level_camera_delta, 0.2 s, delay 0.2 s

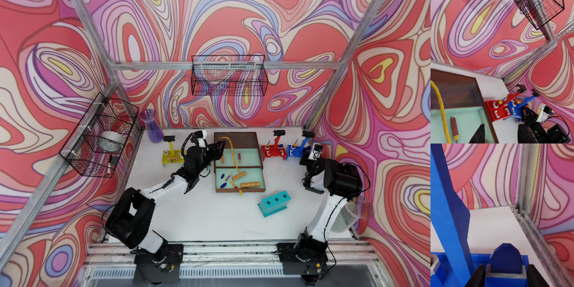R 524 807 612, 20 12 97, 98 1 -20, 38. L 21 625 521, 61 6 79, 58 -71 -39, 27. Camera 885, -1 77 64, 100 1 0

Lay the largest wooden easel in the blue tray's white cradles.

R494487476500499500499 L500500500
